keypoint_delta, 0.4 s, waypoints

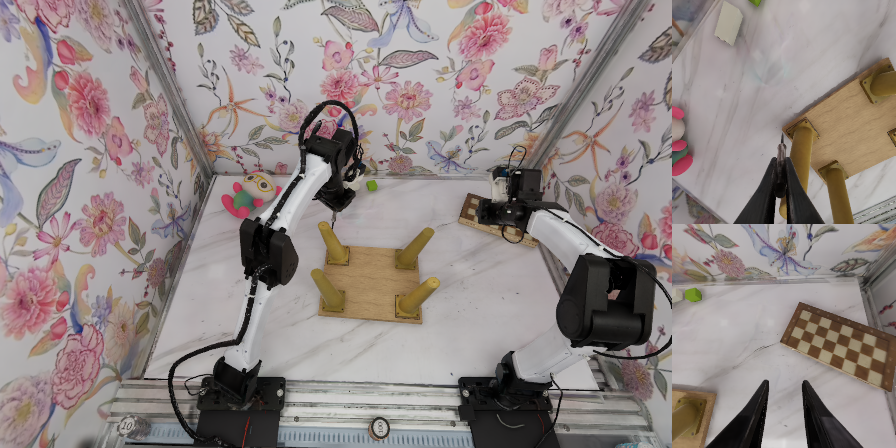R 409 707 584, -1 75 66, 100 4 -3, 35. L -8 682 585, 9 97 20, 74 7 -67, 9. Camera 858, -1 79 61, 100 1 0

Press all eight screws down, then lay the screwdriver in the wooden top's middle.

R498496495521495509512492503 L507522501483501492497503481
